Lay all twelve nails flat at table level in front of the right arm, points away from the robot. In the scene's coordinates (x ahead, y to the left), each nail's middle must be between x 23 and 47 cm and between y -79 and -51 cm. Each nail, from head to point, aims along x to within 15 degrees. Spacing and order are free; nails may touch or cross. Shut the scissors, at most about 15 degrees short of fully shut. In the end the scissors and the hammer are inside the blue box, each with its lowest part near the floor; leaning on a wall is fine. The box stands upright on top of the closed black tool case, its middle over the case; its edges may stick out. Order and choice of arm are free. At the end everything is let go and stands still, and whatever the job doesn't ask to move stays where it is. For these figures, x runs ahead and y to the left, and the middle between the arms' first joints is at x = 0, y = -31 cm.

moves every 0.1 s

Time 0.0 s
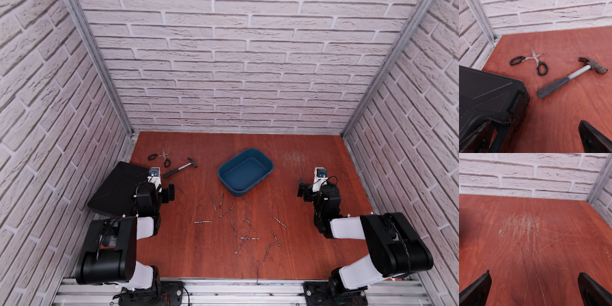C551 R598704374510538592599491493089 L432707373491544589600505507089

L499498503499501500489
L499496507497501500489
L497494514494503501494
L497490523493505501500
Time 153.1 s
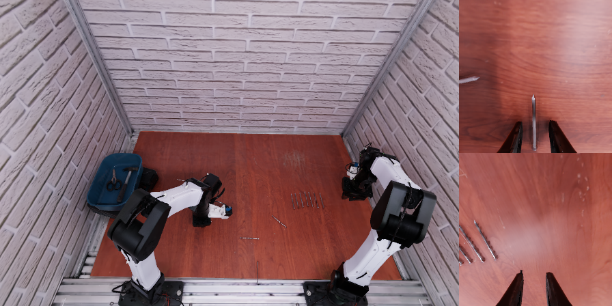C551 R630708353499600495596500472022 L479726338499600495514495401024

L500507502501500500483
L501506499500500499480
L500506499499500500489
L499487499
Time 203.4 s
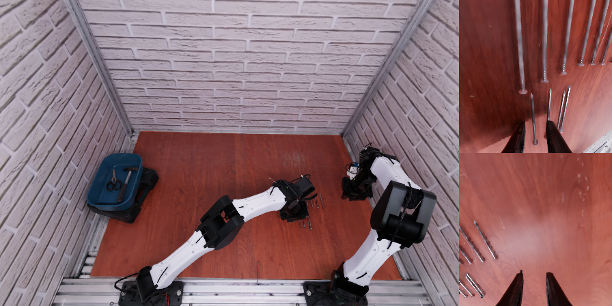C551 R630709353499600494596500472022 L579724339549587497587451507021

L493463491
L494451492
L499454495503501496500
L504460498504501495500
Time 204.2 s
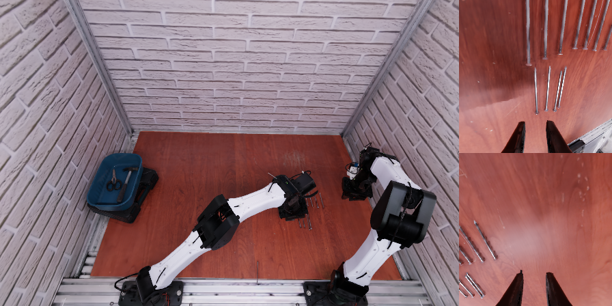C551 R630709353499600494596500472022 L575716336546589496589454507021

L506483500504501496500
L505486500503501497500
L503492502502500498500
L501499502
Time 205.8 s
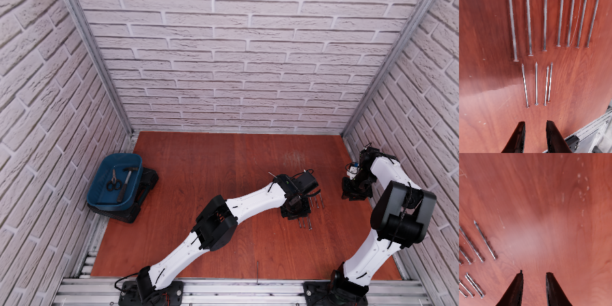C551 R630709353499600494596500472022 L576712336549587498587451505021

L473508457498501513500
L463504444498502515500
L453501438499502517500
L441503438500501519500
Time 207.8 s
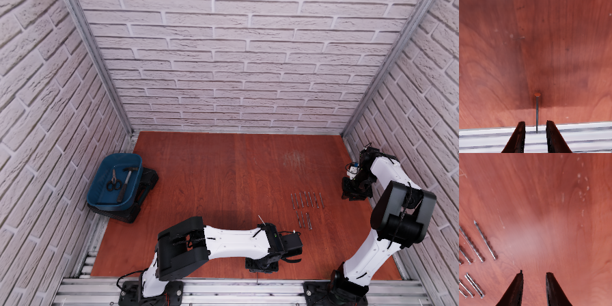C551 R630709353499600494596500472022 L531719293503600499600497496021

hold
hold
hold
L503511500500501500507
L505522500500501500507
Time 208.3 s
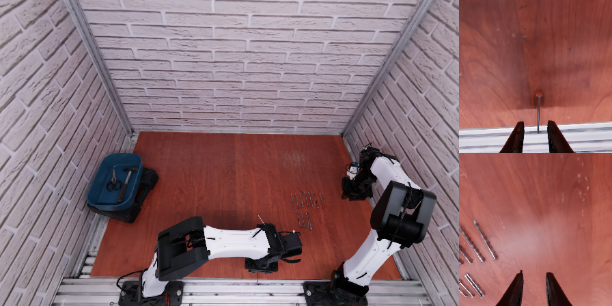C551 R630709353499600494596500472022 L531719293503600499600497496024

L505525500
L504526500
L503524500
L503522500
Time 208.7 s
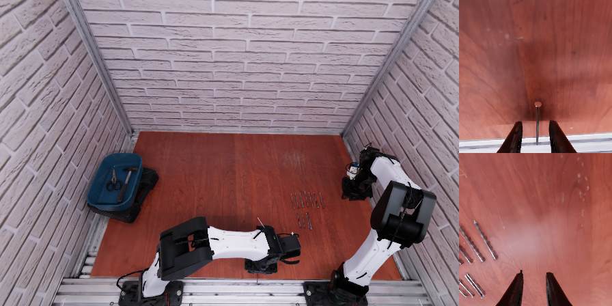C551 R630709353499600494596500472022 L531723293504600499600496496027

L503522500
L502524500
L501517500500501502483
L501509500500501502483
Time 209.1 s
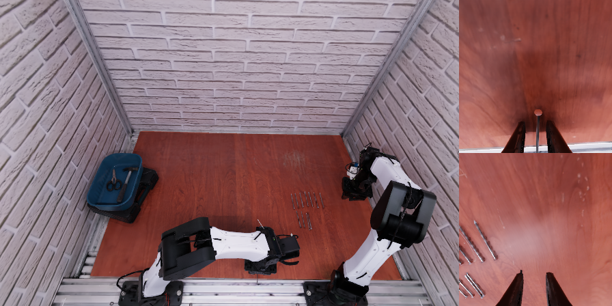C551 R630709353499600494596500472022 L531725293504600499600496496016

L502507500500501501479
L503506500499501501489
L502489500
L502472499
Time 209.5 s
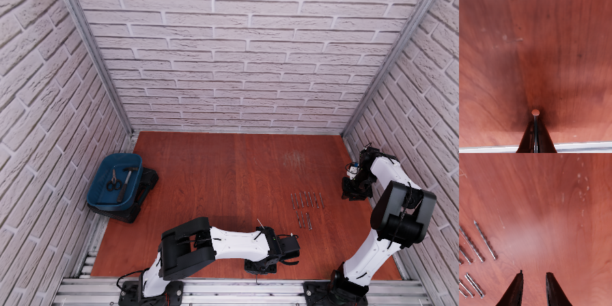C551 R630709353499600494596500472022 L531725293503600499600497496002

L503473499
L502480499
L499491498
L499497498
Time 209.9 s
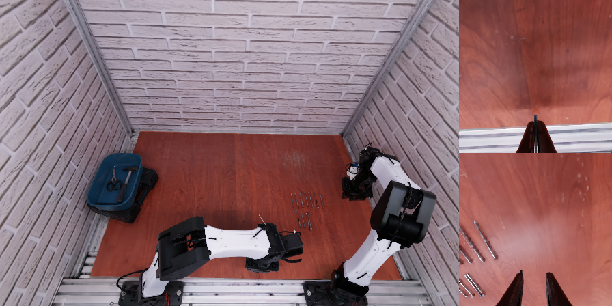C551 R630709353499600494596500472022 L531719294503600499600497496002

L502498499
L503498499
L504498499
L504499499
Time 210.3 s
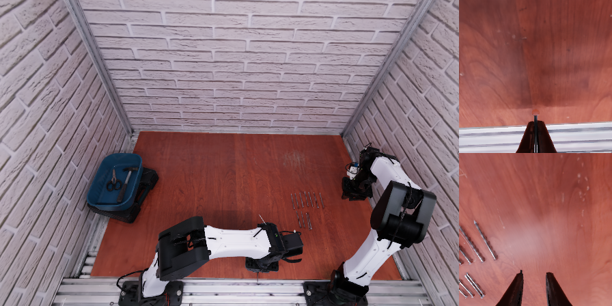C551 R630709353499600494596500472022 L531719294502600499600498496002

L503499499
L501500500
L501501499
hold
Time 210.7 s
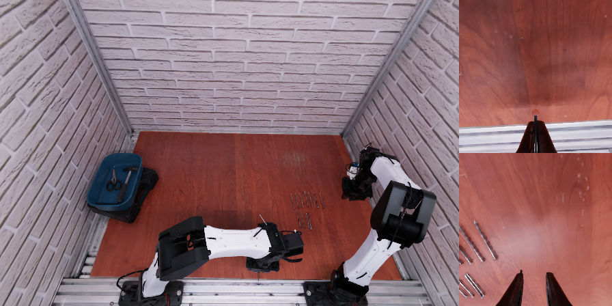C551 R630709353499600494596500472022 L531718294503600499600497496002

hold
hold
L501499502500504500499
L503496503501508499499
L505492505501514498499
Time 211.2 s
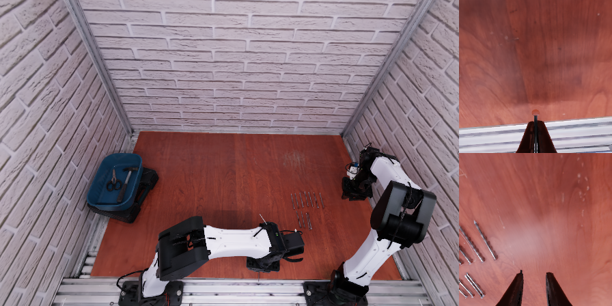C551 R630709353499600494596500472022 L532717294504600498600496491002

L507490506501519498499
L508489509501523498499
L510489512501526498499
L510493514501527498499
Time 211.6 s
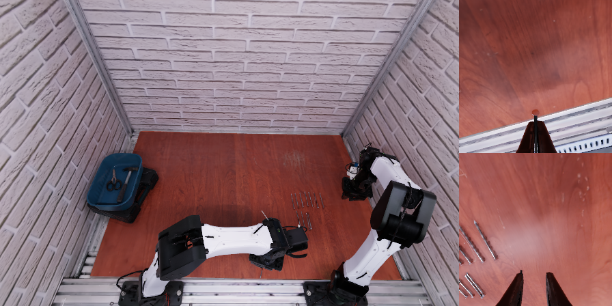C551 R630709353499600494596500472022 L536713296508600498595492470002

L510497515502528499499
L510502514502529499499
L510505514502529500499
L511505515502529499499
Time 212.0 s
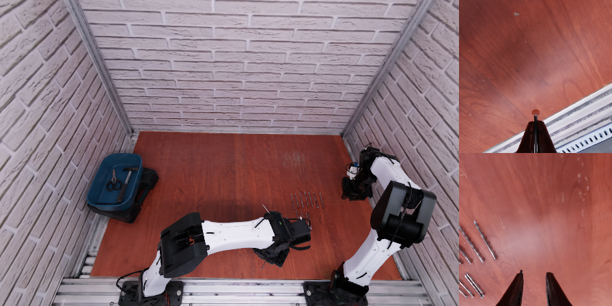C551 R630709353499600494596500472022 L539711301511599498583490445002

L513505516502529499499
L514505516503529498499
L515506515503529498499
L515507515503529498499
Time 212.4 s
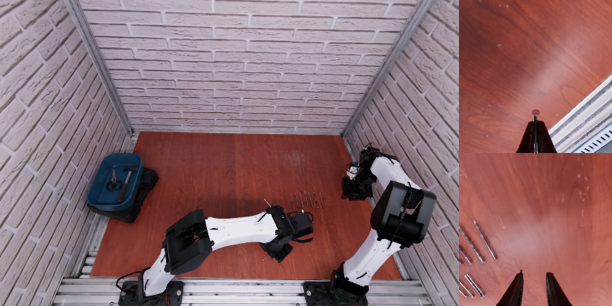C551 R630709353499600494596500472022 L543710305513599498565490424002

L517507515503529498499
L517508516504529498499
L516508516504529498499
L516508516504530498499
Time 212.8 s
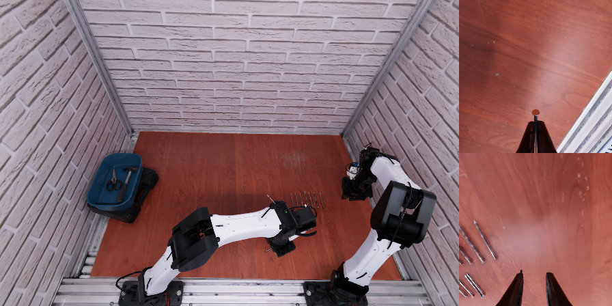C551 R630709353499600494596500472022 L548710310514599498541492409002

L516507516504529497499
L517507516505529497499
L517507515505529497499
L519507516505529497499
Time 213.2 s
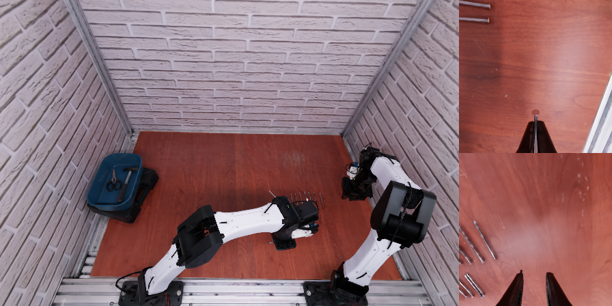C551 R630709353499600494596500472022 L553710315516599499514496401002

L518508516505529497499
L517508516505529497499
L517508516505529497499
L518508515505529497499
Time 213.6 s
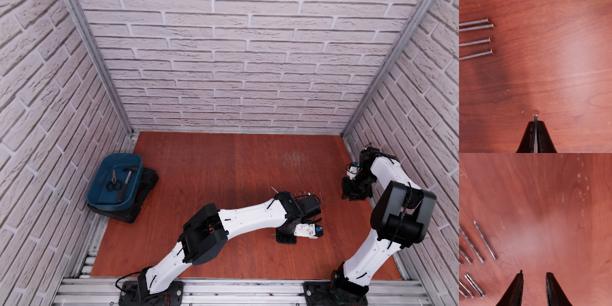C551 R630709353499600494596500472022 L558710320519598500486502401002

L518508515506529497499
L517509514506529497499
L517509514506529497499
L517509515506529497499
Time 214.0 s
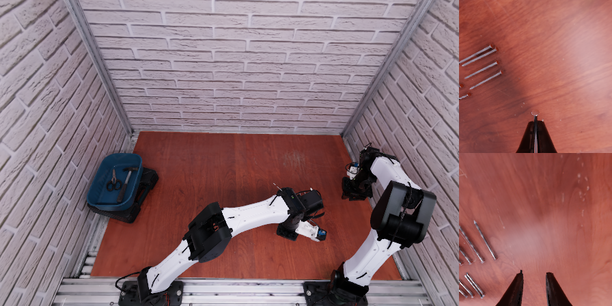C551 R630709353499600494596500472022 L563710324521598501460509409002

L517509515506528497499
L517510515506528497499
L517511514506528498499
L517513513507529498499
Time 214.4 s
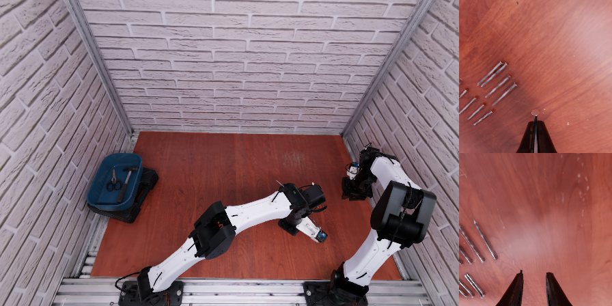C551 R630709353499600494596500472022 L568710329524597502440516422002

L516515513507529498499
L514517512507528498499
L514519512507528498499
L514521512507528497499
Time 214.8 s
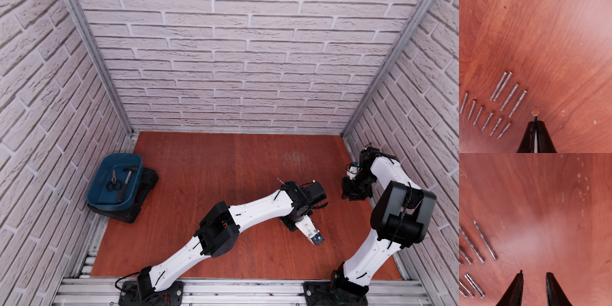C551 R630709353499600494596500472022 L573712333526597503420523445002

L515522511508528496499
L515524510508528496499
L515524509509528495499
L513527508507525496499
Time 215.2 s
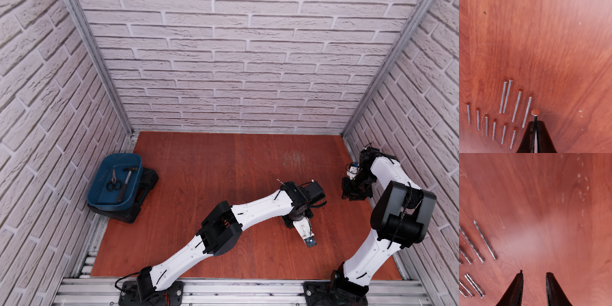C551 R630709353499600494596500472022 L576716335529596504409529470002

L511529507506521496499
L509531505503514498499
L506532504501508499499
L506530503499504499499
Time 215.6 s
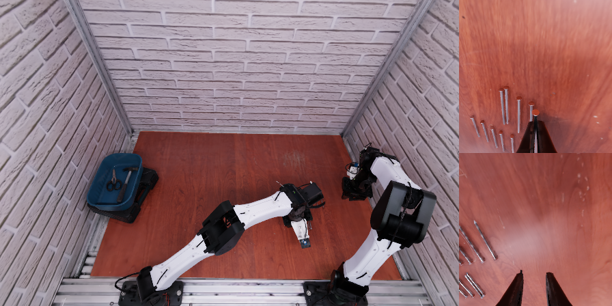C551 R630709353499600494596500472022 L578721336531595505406531485002

L505526502
L504521502498501499514
L502518501498500499513
L499508500497500499518
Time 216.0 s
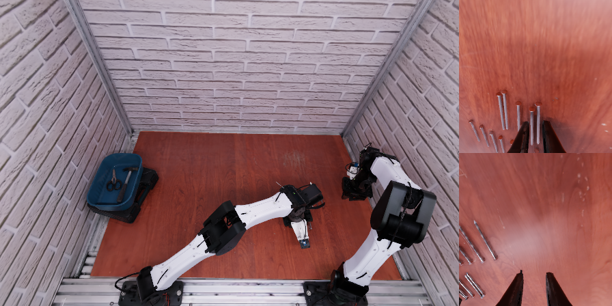C551 R630709353499600494596500472022 L579722337532595505406532487015

L496499498497500499509
L494487497497500499505
L492477497
L491463497
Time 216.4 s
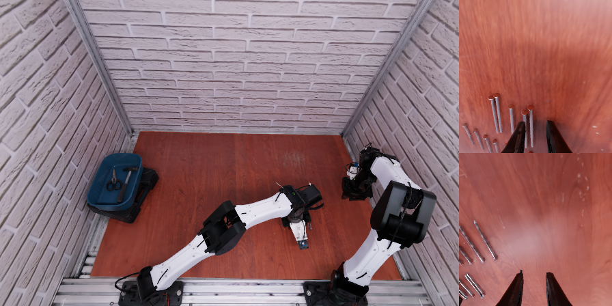C551 R630709353499600494596500472022 L577722336529596504405530486021

L492453497499500497500
L495460498499500496500
L498473499499500496500
L500485500499500497500
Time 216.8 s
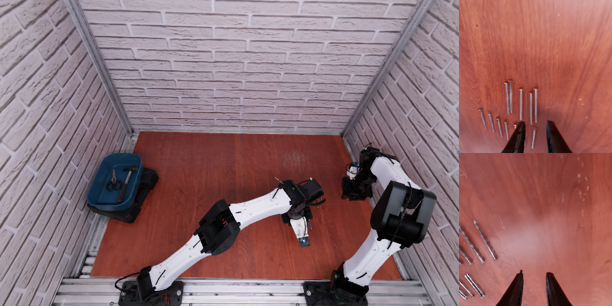C551 R630709353499600494596500472022 L575713335530595504406530487021

L500491501499499497500
L501491501499499497500
L502491501499499497500
L502492501499500497500
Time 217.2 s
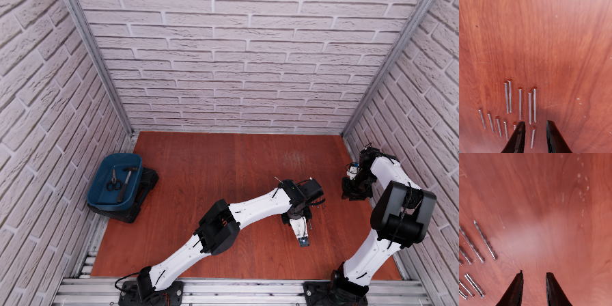C551 R630709353499600494596500472022 L575713335530595504406530486021

L501493501
L501494501
L501497500
hold
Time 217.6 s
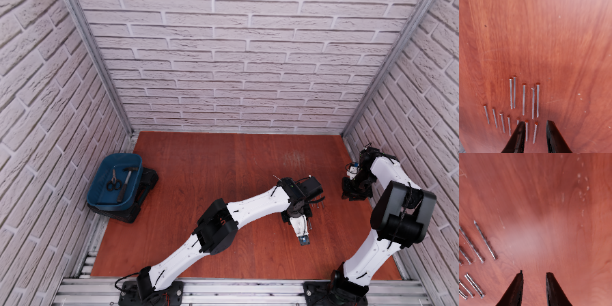C551 R630709353499600494596500472022 L575711335532595503406532486021

L501503499
L501503499
L501503500
L501503500
L500503499
L500503499
L500503499
L500503499
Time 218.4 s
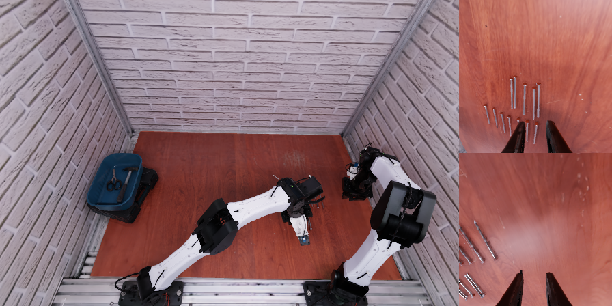C551 R630709353499600494596500472022 L575711335532595503406533486021

L500503499
L490502503500498503500
L464501510498494509500
L428497518497488517500
L396486524497483523500
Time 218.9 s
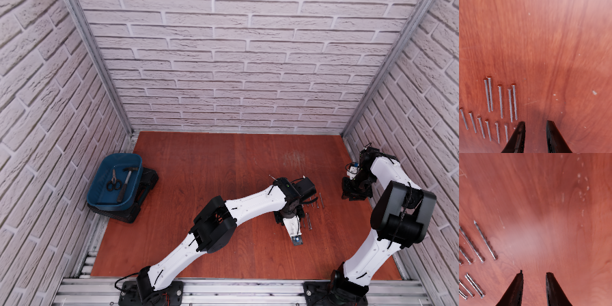C551 R630709353499600494596500472022 L568715335525597500405525483021

L378477523497481526500
L384476513497483525500
L412484501497488521500
L448494495498494515500
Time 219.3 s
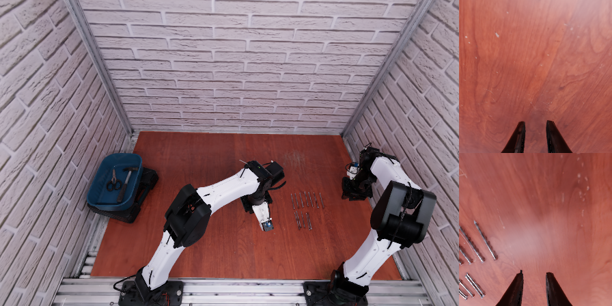C551 R630709353499600494596500472022 L531708343502600500407502463021

L475499494499498510500
L487501495499499506500
L491499496500499505500
L491499496500500504500
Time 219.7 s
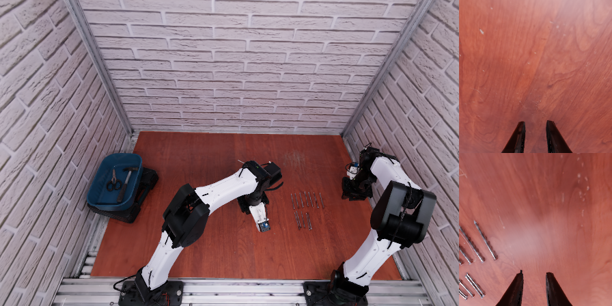C551 R630709353499600494596500472022 L528708343499600499408498462021

L492499496500500504500
L493498497500500503500
L495497498
L497497499
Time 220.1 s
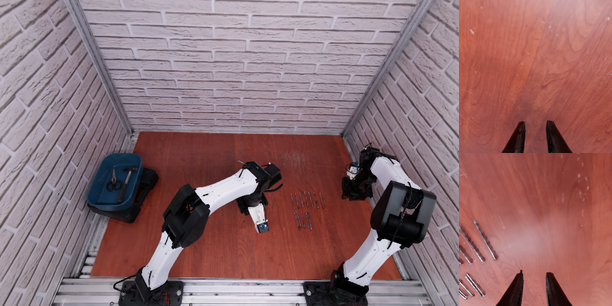C551 R630709353499600494596500472022 L526708342496600499408495462021

L499497500
hold
hold
hold
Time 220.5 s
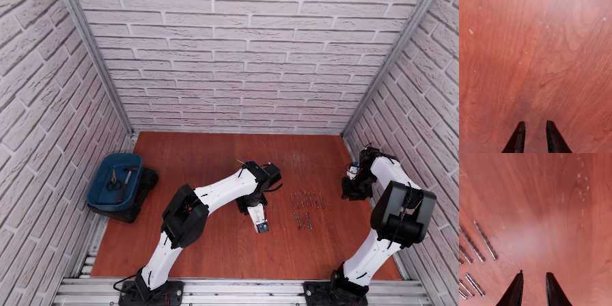C551 R630709353499600494596500472022 L526708342495600499408495462021

hold
hold
hold
hold
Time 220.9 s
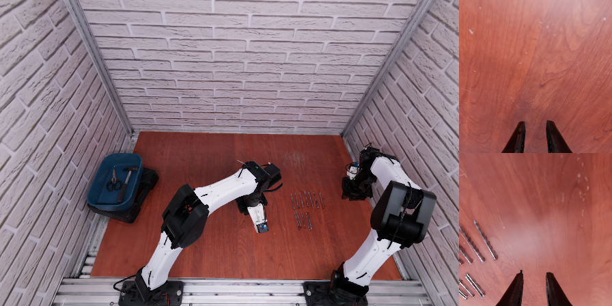C551 R630709353499600494596500472022 L526708342495600499408495462021

hold
hold
hold
hold
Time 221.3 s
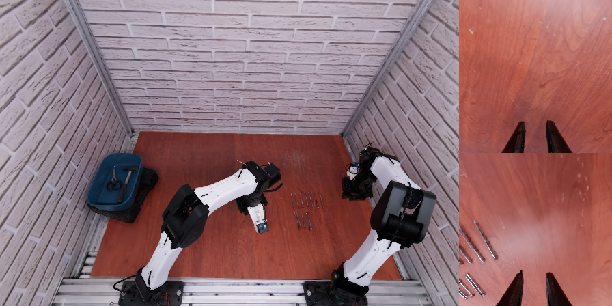C551 R630709353499600494596500472022 L526708342495600499408495462021

hold
hold
hold
hold
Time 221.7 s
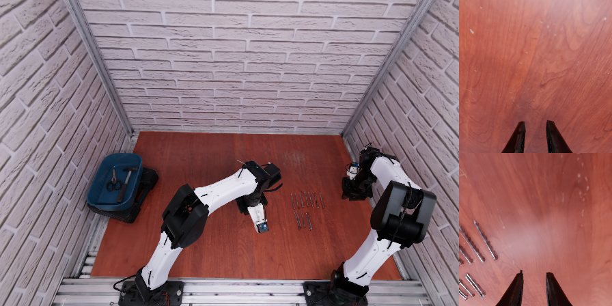C551 R630709353499600494596500472022 L526707342495600499408495462021

done
